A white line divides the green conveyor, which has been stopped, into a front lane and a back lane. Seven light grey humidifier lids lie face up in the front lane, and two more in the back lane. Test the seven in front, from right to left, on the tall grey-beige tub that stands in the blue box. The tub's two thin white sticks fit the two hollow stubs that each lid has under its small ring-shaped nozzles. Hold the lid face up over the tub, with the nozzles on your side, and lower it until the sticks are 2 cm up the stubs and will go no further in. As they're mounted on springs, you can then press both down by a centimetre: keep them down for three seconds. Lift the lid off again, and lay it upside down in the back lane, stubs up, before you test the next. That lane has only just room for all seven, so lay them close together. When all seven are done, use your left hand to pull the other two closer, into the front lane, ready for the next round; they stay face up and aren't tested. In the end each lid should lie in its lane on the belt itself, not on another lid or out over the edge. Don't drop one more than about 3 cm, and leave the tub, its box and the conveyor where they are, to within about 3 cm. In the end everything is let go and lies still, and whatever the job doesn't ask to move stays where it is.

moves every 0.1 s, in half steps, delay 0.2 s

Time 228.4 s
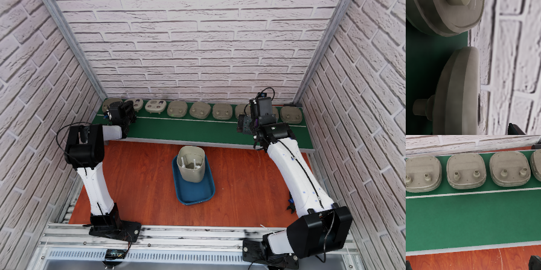C553 R548648377508567574599501488091 L398685440490530595497405530049

L500510500
L503508501
L503508501
L503508501
L502506499
L500506500
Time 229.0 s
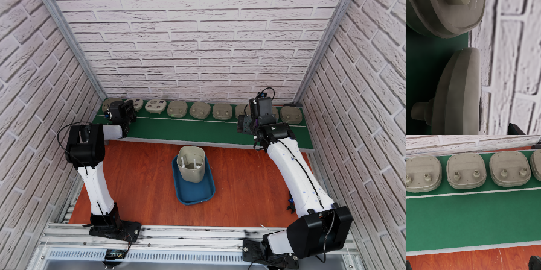C553 R548648377508567574599501488091 L398686441490531595497405530049

hold
hold
hold
hold
L497498499501500502464
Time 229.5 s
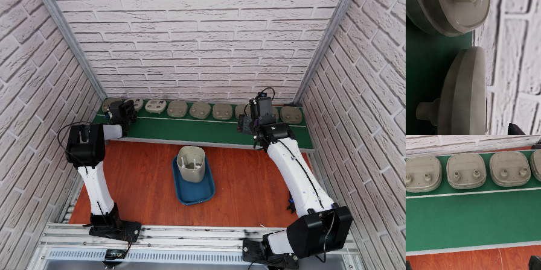C553 R548648377508567574599501488091 L398687441491532594497405532049

L497498499501498502464
L497498499501498502481
L497498499501500502488
L500498500501500502488
L500498500500500500488
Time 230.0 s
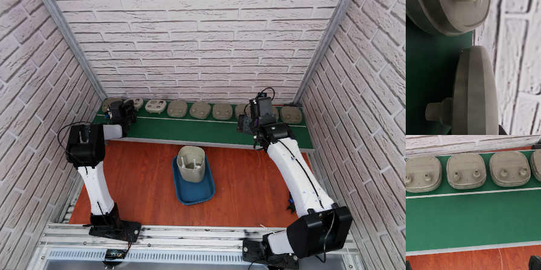C553 R548648377508567574599501488091 L398687441491532594497405532025

L499498496
L498496494
L499488481502502499490
L498480468504504500490
L496478441504504500490
L495474420503506501490
L493474404503506501490
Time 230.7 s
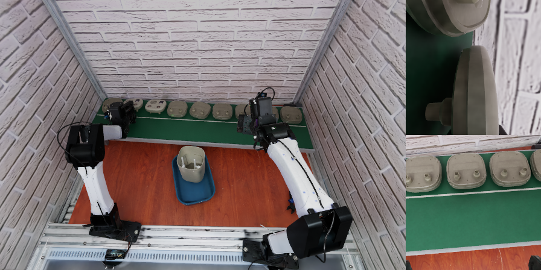C553 R548648377508567574599501488091 L397687438492531595498405531025

L493476400503506501490
L495478399504506500490
L496480403504506500490
L498484417504506500490
L499488432506506500490
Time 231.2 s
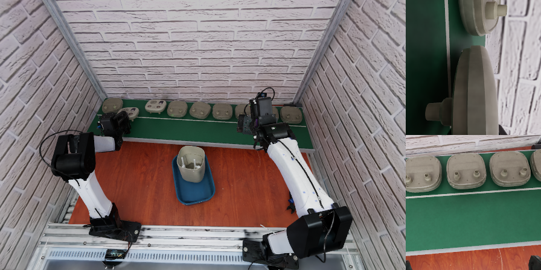C553 R548648377508567574599501488091 L395687418494533594498406533025

L499492449504504500490
L501496459
L504496471
L504496477
L504496481
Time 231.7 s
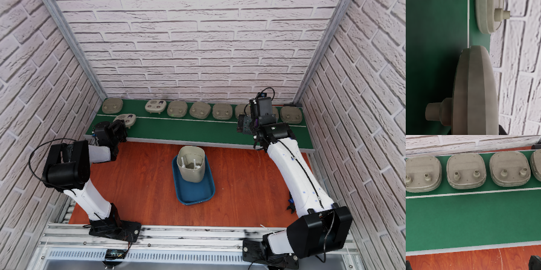C553 R548648377508567574599501488091 L394687410495532595499405532025

L502496484
L502496484
L503496486
L503496486
L504496488
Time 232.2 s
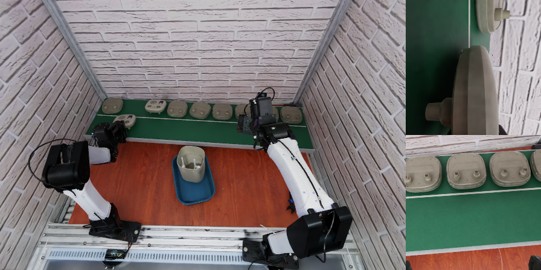C553 R548648377508567574599501488091 L394687409495531595499405531025

L502496493
L501496497
L500496500
L500496500
hold
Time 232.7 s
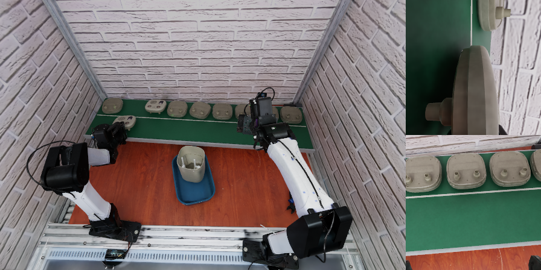C553 R548648377508567574599501488091 L394687407496532595499405532025

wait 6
L501498502500500500525
L501498502500500500525
L501498502500500500518
hold
hold
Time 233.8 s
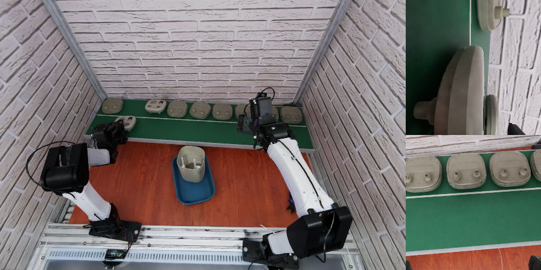C553 R548648377508567574599501488091 L394686407496531595499405531049

hold
L501500497
L500500496
L502500478
L502502461
L504508438493500498500
L503510430490500497500
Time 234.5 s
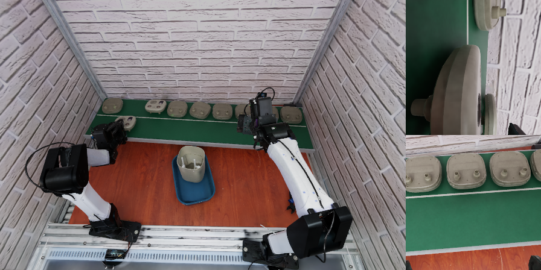C553 R548648377508567574599501488091 L395686405496531595499405531049

L502500435489500498500
L503494441484500498500
L501462463490502497500
L500440478496502500500
L500448494498502501500
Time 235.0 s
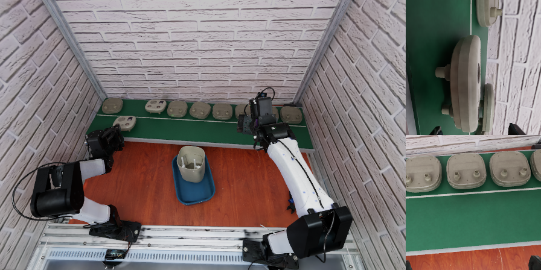C553 R548648377508567574599501488091 L395679393495532595499405532049

L500458504501502502500
L500486504
hold
L500502504
L500498504
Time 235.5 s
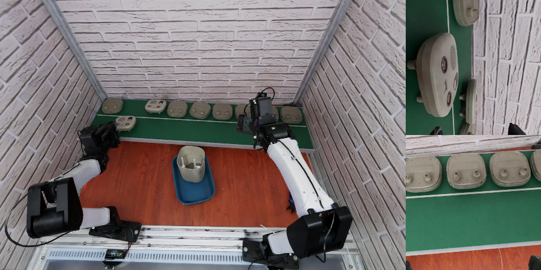C553 R548648377508567574599501488091 L395672392496531595499405531049

L498496507
L498494505
L500494504
hold
L501504502
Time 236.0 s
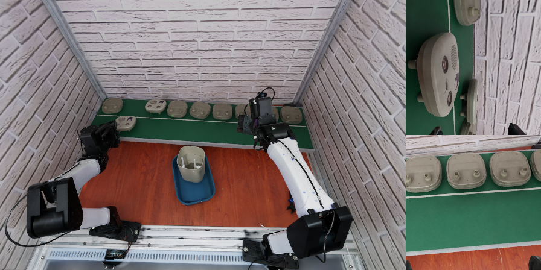C553 R548648377508567574599501488091 L395671393496531595500405531049

L501504502
hold
L500504500
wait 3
L501502502499502509500
L501500504498504518500
L506498510499514541500
L511494517498520561500
L519492527498530584500
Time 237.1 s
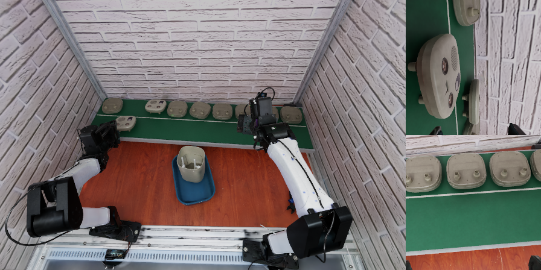C553 R548648377508567574599501488091 L395671393496532595507406532049

L523492532500534599500
L525492536500538610500
L525492537501538613500
L528488539503540617500
L528488539505540618500
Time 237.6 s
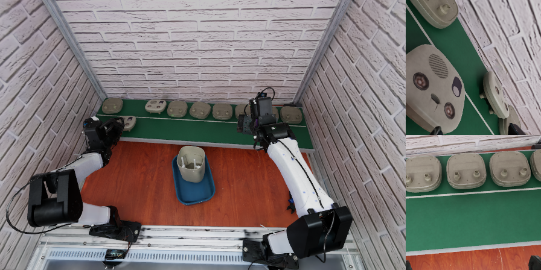C553 R548648377508567574599501488091 L400671400500532595562425525049

L530490538505540618500
L530490538506540620500
L532488539508542619500
L532488539508542619500
L533490536510542619500
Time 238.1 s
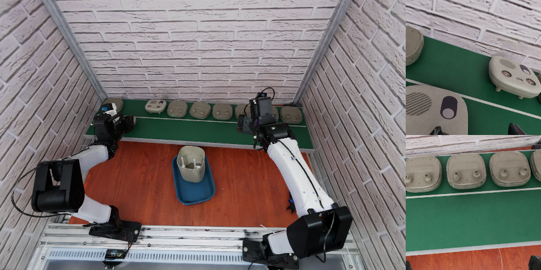C553 R548648377508567574599501488091 L407670407505533594599484501049

L535494536510540619500
L537496535510540619500
L540494536512540618500
L540492536513542617500
L542494535513542617500
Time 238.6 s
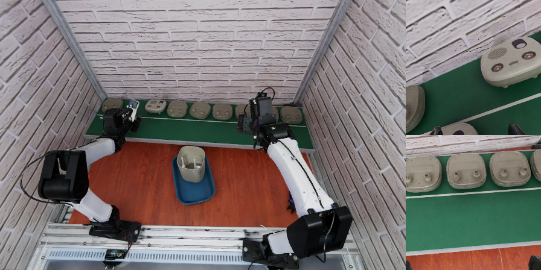C553 R548648377508567574599501488091 L416671414508534594582552474049

L543494535516540614500
L545494534517538609500
L542498531517532594500
L538502530519528576500
L526520522516518552500
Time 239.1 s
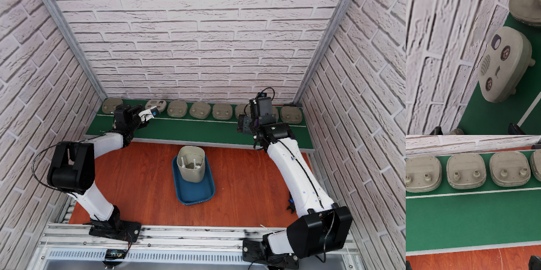C553 R548648377508567574599501488091 L425672421512534593522591464049

L517536517513512534500
L510546509507506519500
L505552502504502509500
L505548496
L504542494498500501500
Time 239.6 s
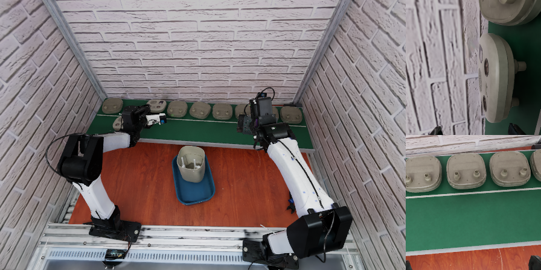C553 R548648377508567574599501488091 L428679424512532594497595468049

L504530494
L504522494
L503518492
L503518492
L503518490
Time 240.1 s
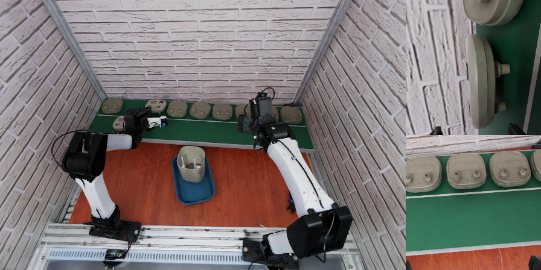C553 R548648377508567574599501488091 L428682425512533594495595468049

L503520490
L503520490
L503518492
L502512495
hold
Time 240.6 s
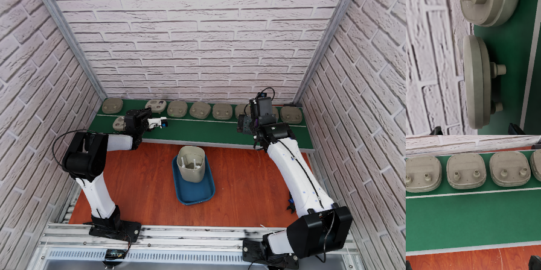C553 R548648377508567574599501488091 L429684424512533594495594467049

hold
hold
hold
hold
hold
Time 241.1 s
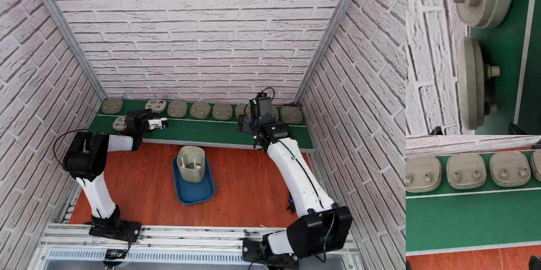C553 R548648377508567574599501488091 L429685424512533594496594467049

L501500502
L500502506
L501504519
L502506533
L504500548500500500500
L505490556
L504488554
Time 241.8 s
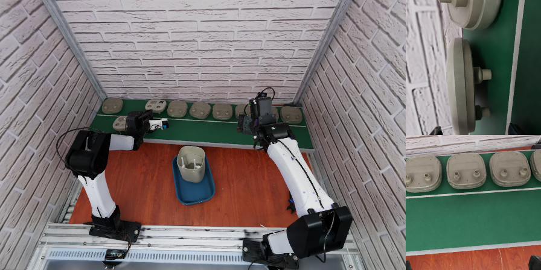C553 R548648377508567574599501488091 L429688426512535593496594466049

L503492552
L502498544
L503500540
L500498528
L498496522500498500500
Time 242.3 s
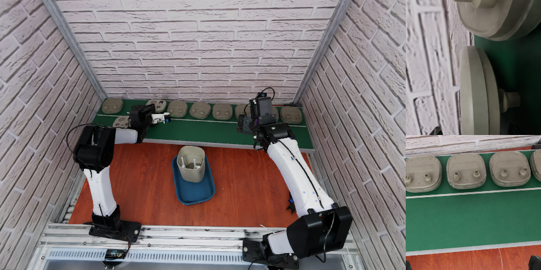C553 R548648377508567574599501488091 L431687435512533594496594467049

L497494514
L496494512
L498492511
L498490511
L500490511
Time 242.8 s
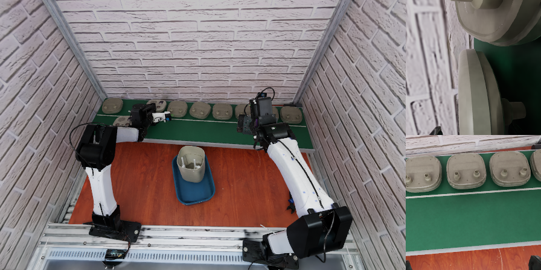C553 R548648377508567574599501488091 L431688437512534593497594467049

L498490511
L498492507
L499498503
hold
hold
hold
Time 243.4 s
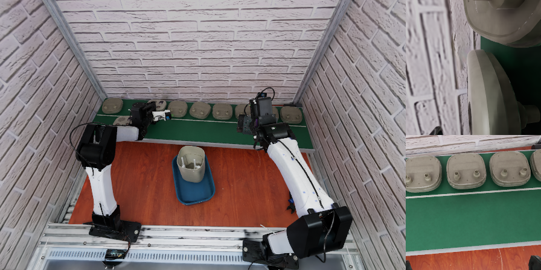C553 R548648377508567574599501488091 L431686438512533594497594467049

hold
hold
L498498501500500500463
L498500501500500500463
L498498501500500500481
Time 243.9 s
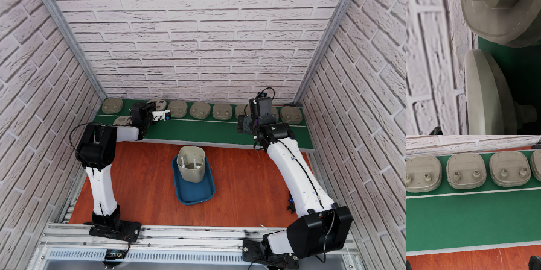C553 R548648377508567574599501488091 L431687438512533593497594467032

L499498503500500500489
L499498503500500500489
L498498501502500499489
L497496499
L498496494
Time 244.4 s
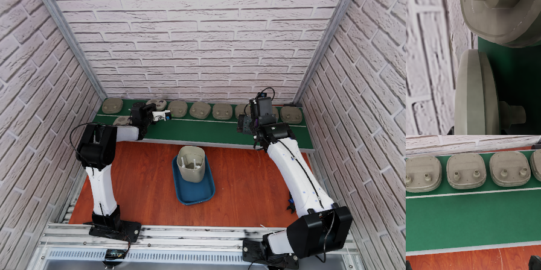C553 R548648377508567574599501488091 L431687438512534593497594466025

L497488482
L500480468
L498476441504500500490
L498474417
L498476400
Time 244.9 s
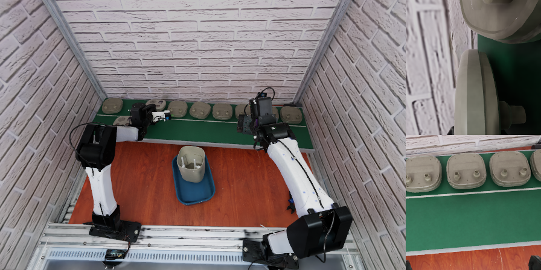C553 R548648377508567574599501488091 L430687437512533594497594467025

L499476397
L499478397
L501480399
L505484414506502498490
L506486427506502498490
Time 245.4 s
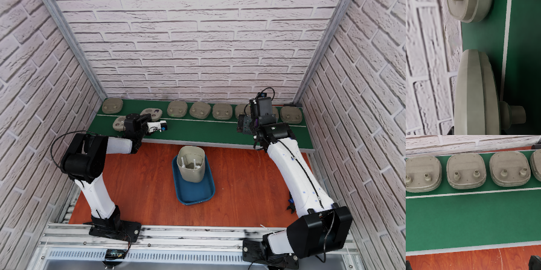C553 R548648377508567574599501488091 L427687416511535593496594466025

L507490446
L506494455504502499490
L507494467
L507496474
L507496480
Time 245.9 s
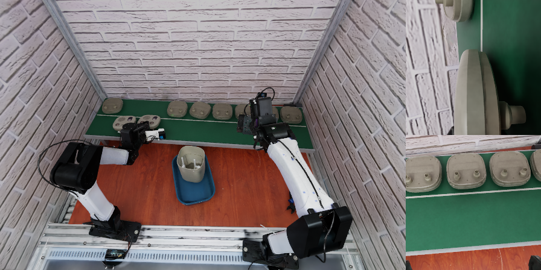C553 R548648377508567574599501488091 L427687407511534594497594466025

L508496482
L508494482
L508494482
L508494482
L506496483
L506494487
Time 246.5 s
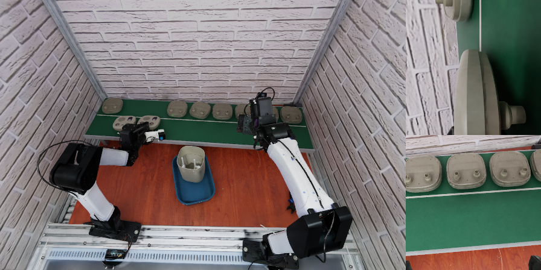C553 R548648377508567574599501488091 L427687407511533594497594467025

L504494494
L504494499
L502496499
L500496500
hold
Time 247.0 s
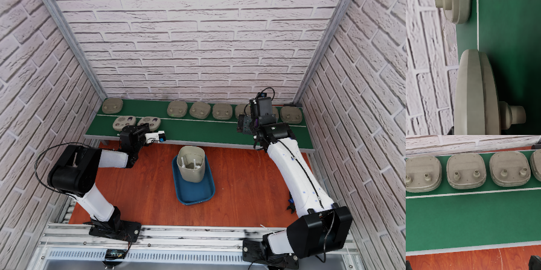C553 R548648377508567574599501488091 L428687405511533594497594467025

L498496501
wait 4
L501500502500502500525
L501500502500502500525
L503500501500502500518
hold
hold
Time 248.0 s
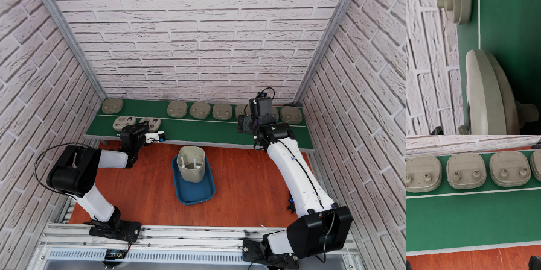C553 R548648377508567574599501488091 L428686405512533594497594467049

hold
L501498497
L500498494
L496500474
L493504455496498501500
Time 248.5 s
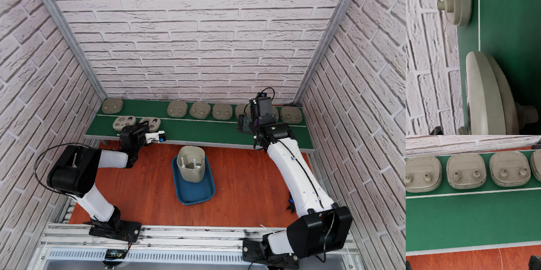C553 R548648377508567574599501488091 L428686404512533594497594467049

L492510436493498503500
L490510431488498502500
L490502435484498502500
L488494442478496500500
L489472466474490482500
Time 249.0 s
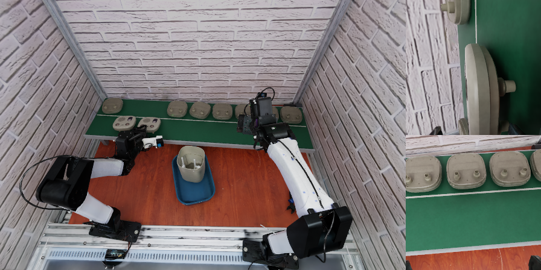C553 R548648377508567574599501488091 L427683394513534593496594467049

L489462483469484465500
L480458510462472440511
L475460523454462421511
L461472522447452409514
L459482516443446402509
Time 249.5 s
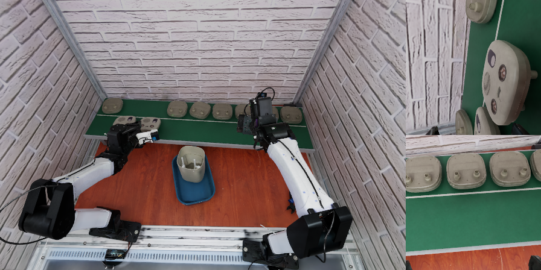C553 R548648377508567574599501488091 L425668393513539591522588459060

L458494503437442400513
L457500495437440398509
L459494482437436400513
L460488475441434403509
L463480476450440414511
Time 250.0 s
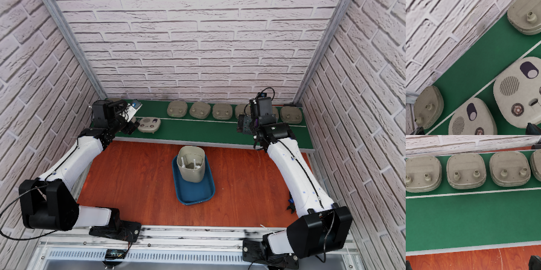C553 R548648377508567574599501488091 L415654398511553584579546460081

L464476480459446428507
L473490485470462450505
L484502491477476468500
L493520492482488481500
L495524498486494491500
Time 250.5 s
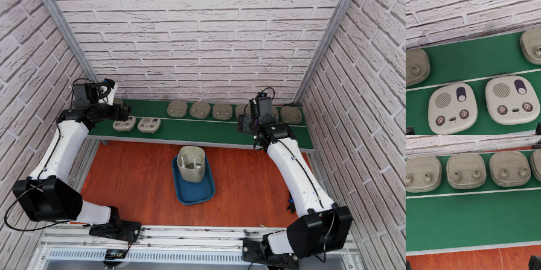C553 R548648377508567574599501488091 L408644397511561578598505483092

L494520500490496495500
L494518502490498497500
L495516504491498499500
L493516505491498499500
L493512505494498500500
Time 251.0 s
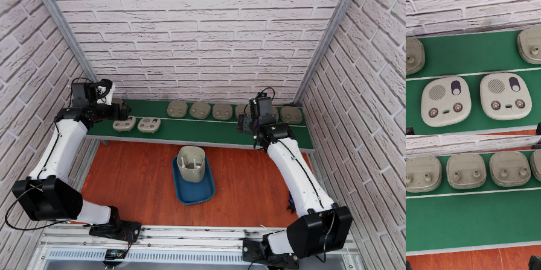C553 R548648377508567574599501488091 L409645396512563576599500485092

L494506502
hold
L498496501
L499496503
hold
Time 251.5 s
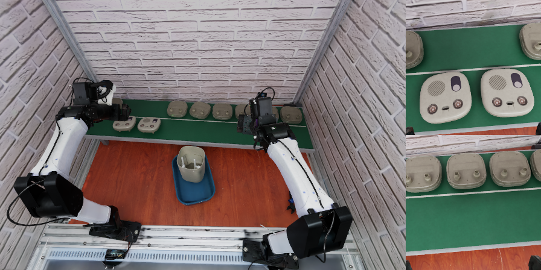C553 R548648377508567574599501488091 L408647396512566574599499486092

hold
hold
hold
hold
hold
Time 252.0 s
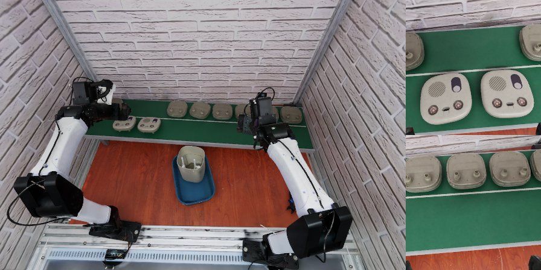C553 R548648377508567574599501488091 L408646397512566574599499486092

hold
hold
hold
hold
hold
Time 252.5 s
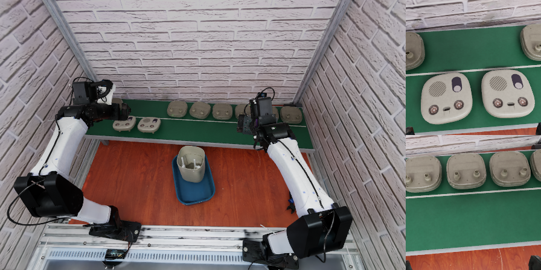C553 R548648377508567574599501488091 L408647397511566574599499486092

hold
hold
hold
hold
hold
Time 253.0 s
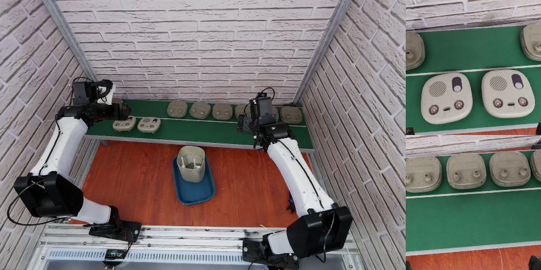C553 R548648377508567574599501488091 L408647397511566574599499486092

done
